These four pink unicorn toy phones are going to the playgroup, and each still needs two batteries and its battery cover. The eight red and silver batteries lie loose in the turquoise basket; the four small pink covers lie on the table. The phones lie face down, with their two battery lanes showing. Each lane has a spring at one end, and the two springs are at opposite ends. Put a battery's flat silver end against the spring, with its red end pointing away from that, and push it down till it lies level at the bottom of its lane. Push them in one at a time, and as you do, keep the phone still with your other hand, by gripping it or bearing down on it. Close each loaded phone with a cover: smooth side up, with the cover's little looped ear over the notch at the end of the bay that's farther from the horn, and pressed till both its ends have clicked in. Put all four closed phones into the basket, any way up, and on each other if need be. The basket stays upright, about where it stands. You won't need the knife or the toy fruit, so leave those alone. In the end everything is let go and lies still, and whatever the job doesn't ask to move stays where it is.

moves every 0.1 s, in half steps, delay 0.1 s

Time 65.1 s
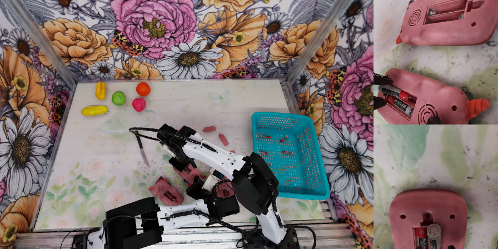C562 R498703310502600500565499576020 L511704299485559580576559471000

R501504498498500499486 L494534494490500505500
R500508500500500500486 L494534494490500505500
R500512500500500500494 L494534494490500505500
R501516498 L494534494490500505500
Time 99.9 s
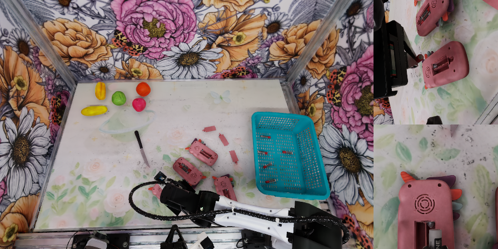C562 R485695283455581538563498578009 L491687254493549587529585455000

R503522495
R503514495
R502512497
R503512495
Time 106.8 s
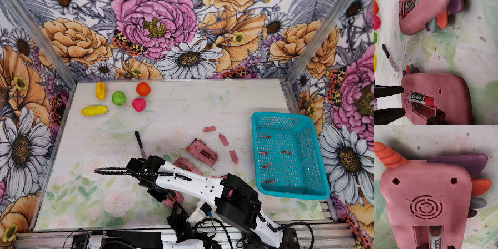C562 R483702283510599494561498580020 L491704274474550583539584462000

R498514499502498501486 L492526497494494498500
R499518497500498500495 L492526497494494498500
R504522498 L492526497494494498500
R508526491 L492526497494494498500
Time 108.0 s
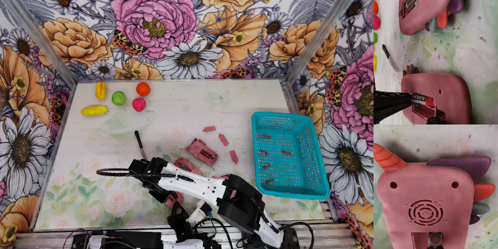C562 R483704283507600495560499580003 L491704274474550583539584462000

R537576479492498479500 L492526497494494498500
R540582478491498477500 L492526497494494498500
R541588476492498476500 L492526497494494498500
R544592476490498475500 L492526497493494500500
R547598475489498472500 L492526497493494500500
R547600475489498472500 L492526497494494498500
R547598475489498472500 L492526497494494498500
R547598475489498472500 L492526497493494500500
R547598475489498472500 L492526497493494500500
R547598475489498472500 L492526497494494498500
R547598475489498472500 L492526497494494498500
R547598475489498472500 L492526497493494500500
R547598475489498472500 L492526497494494498500
R547598475489498472500 L492526497494494498500
R535566482492498479500 L492526497494494498500
R522534488495500485500 L492526497494494498500
R512502493498500492500 L492526497494494498500
R500472500500500500500 L492526497494494498500
R497468501501500498500 L492526497493494500500
R494466501 L492526497493494500500
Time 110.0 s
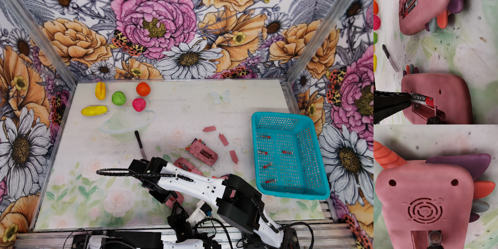C562 R483702283508600495560499580003 L491704274474550583539584462000

R498472499499500497500 L492526497494494498500
R505480496497500493500 L492526497494494498500
R507492497497500493500 L492526497493494500500
R508500498 L492526497493494500500
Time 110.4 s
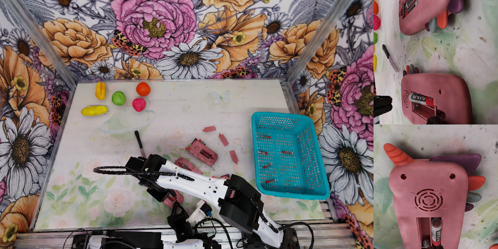C562 R482698283508600495560499580003 L491704274474550583539584462000

R508506498 L492526497494494498500
R507510497 L492526497494494498500
R507514497 L492526497494494498500
R507520497 L492526497494494498500
R507526497 L492526497493494500500
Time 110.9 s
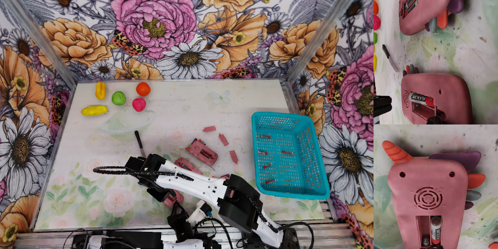C562 R483699283510599494560499580003 L491704274474550583539584462000

R505526496 L492526497493494500500
R502522497 L492526497494494498500
R502516497 L492526497494494498500
R504512498 L492526497493494500500
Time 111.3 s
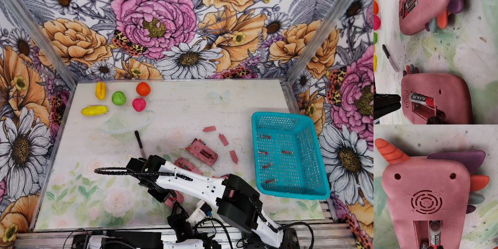C562 R483701283510599494560499580003 L491704274474550583539584462000

R504510498 L492526497494494498500
R505510496 L492526497494494498500
R505510496 L493526496493494500500
R504508498 L492526497494494498500
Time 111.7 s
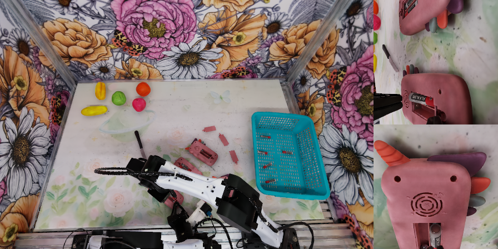C562 R483701283510599494560499580003 L491704274474550583539584462000

R503504499 L492526497493494500500
L492526497494494498500
L492526497494494498500
L492526497493494500500
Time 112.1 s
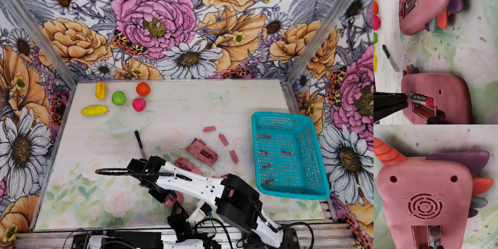C562 R484702283511599494560499580003 L491704274474550583539584462000

L492526497493494500500
L493526496494494498500
R498504496 L493526496494494498500
R494508494500498500500 L492526497494494498500
R494512494 L492526497494494498500
R496516495 L492526497493494500500
R504520490 L492526497493494500500
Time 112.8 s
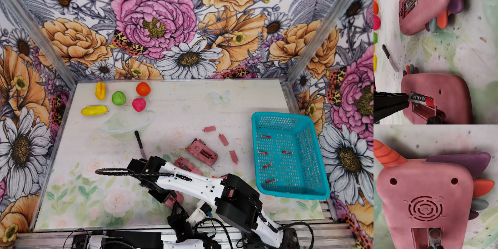C562 R483703283510599494560499580003 L491704274474550583539584462000

R508522488 L492526497494494498500
R509520487 L493526496494494498500
R511516486499498497500 L492526497493494500500
R516524486499498494500 L492526497493494500500
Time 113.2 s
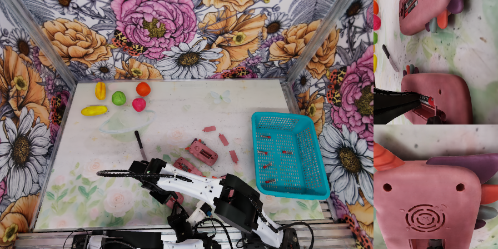C562 R484706282509599494560499580003 L491704274474549583538584462000

R520536484498498489500 L493526496494494498500
R521538485496498488500 L493526496494494498500
R525546483495498485500 L493526496494494498500
R529554481495498482500 L493526496494494498500
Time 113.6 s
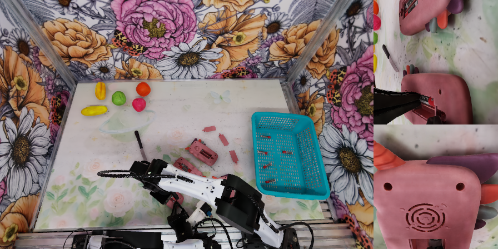C562 R484706282508600495560499580003 L491704274474549583538584462000

R532560480493498481500 L493526496493494500500
R533564481492498479500 L493526496493494500500
R536570480492498479500 L493526496494494498500
R537574479492498476500 L493526496494494498500
R540580478492498476500 L493526496494494498500
R540582478490498475500 L492526497493494500500
R540582478490498475500 L493526496493494500500
R540582478490498475500 L493526496494494498500
R540580478491498473500 L493526496494494498500
R540582478491498473500 L493526496494494498500
R540580478490498475500 L493526496494494498500
R540580478490498475500 L492526495493494500500
R540582478490498475500 L493526496492494497500
R540582478490498475500 L493526496493494500500
R530556483493500481496 L493526496494494498500
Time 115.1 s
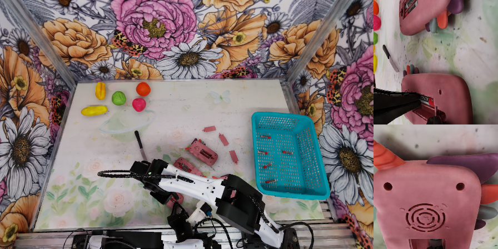C562 R484706282508600495560499580003 L491704274474549583538584462000

R521532490496500488500 L493526496494494498500
R510510495498500492500 L493526496492494497500
R500486500501500498500 L493526496492494497500
R500464500 L493526496493494500500
R498444499 L492526495493494500500
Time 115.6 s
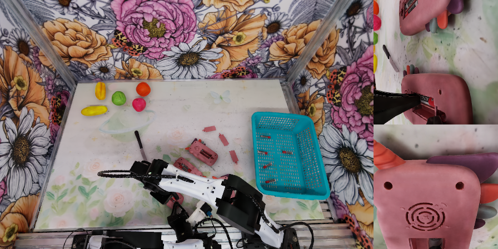C562 R484705282508600495560499580000 L491704274474549583538584462000

R510416506 L492526495492494497500
R524398511502498501500 L493526496492494497500
R553408517501494503500 L493526496492494497500
R571414526504492505500 L492526495491494499500
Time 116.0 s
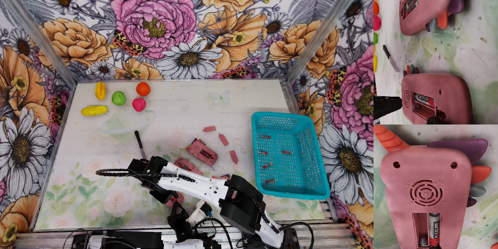C562 R487698282510599494559499581000 L491704274474549583538584462000

R584428532505492508500 L492526495491494499500
R589448528504490505500 L493526496491494499500
R584460528503488502500 L492526495491494499500
R580466530504486505500 L492526495491494499500
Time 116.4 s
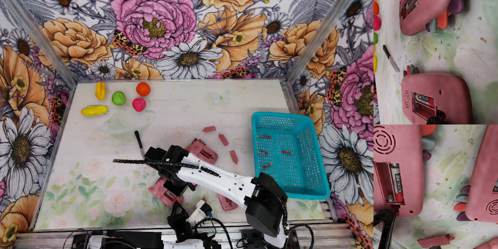C562 R501690287509599493557501582000 L491704274474549583538584462000

R578464533506486506500 L492528495491494499500
R580464535507486507500 L492526495491494499500
R579462536507486507500 L493526496491494499500
R580466535508484505500 L492526495491494499500
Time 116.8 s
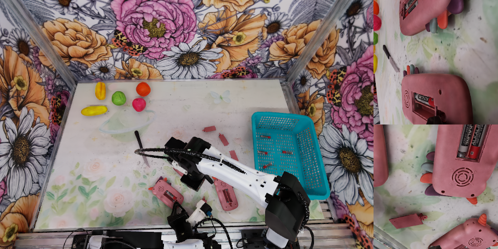C562 R514688291508599492554502584000 L491704274474549583538584462000

R580468535508484505500 L492526495492494497500
R581470533510484504500 L492526495491494499500
R581468533510484504500 L493526496491494499500
R581468533510484504500 L493526496491494499500
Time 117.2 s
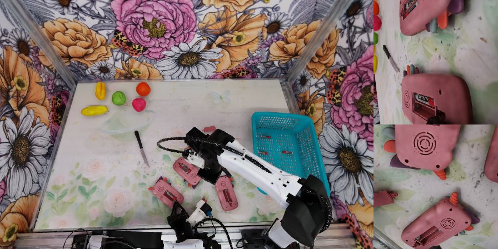C562 R526685295507600493551503586000 L491704274474549583538584462000

R584470532508484503500 L492526495491494499500
R585472531506482502500 L493526496491494499500
R586472529506482502500 L492526495491494499500
R584472528504482500500 L492526495491494499500
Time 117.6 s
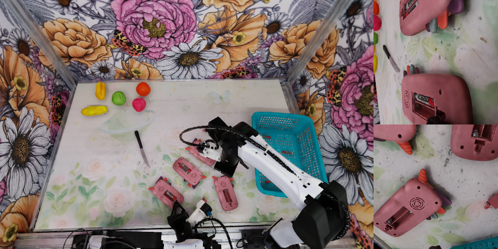C562 R540682302504600495547502588000 L491704274474549583538584462000

R586472524506482499500 L493526496491494499500
R588472523504482498500 L493526496491494499500
R587472520504482498500 L492526495491494499500
R587472520504480498500 L492526495491494499500
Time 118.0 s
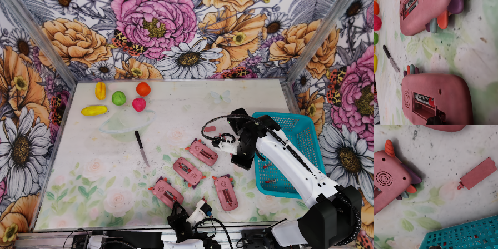C562 R552681307504600496544501590000 L491704274474549583538584462000

R586470522505480496500 L492526495491494499500
R585466523507480497500 L492526495491494499500
R584462528508482495500 L492526495491494499500
R584460532509482496500 L493526496491494499500
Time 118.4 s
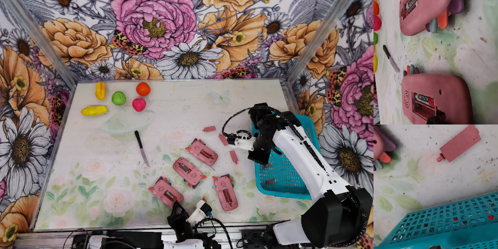C562 R566680310504600496539502592000 L491704274474549583538584462000

R584460532508482495500 L492526495491494499500
R585466531505482496500 L493526496491494499500
R585472531502482494500 L492526495491494499500
R583476529499482494500 L493526496491494499500
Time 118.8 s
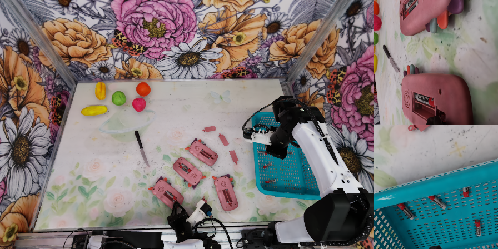C562 R580675315504600500535498594000 L491704274474549583538584462000

R584476528499482494500 L492526495491494499500
R584474528500482496500 L492526495491494499500
R585474526500482496500 L492526495491494499500
R585476526500482496500 L492526495491494499500
